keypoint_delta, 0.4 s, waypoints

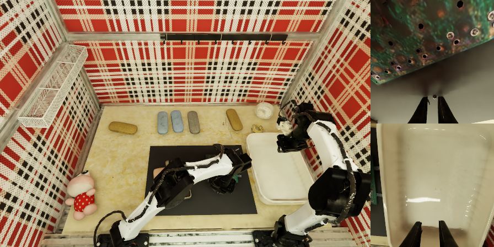R 430 720 452, -2 99 16, 99 0 12, 19. L 161 869 328, -6 99 -8, 88 2 -47, 14. Camera 895, 1 77 64, 100 -1 0

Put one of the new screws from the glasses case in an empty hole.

R500500500495500500504500501 L501501502501500504509501500
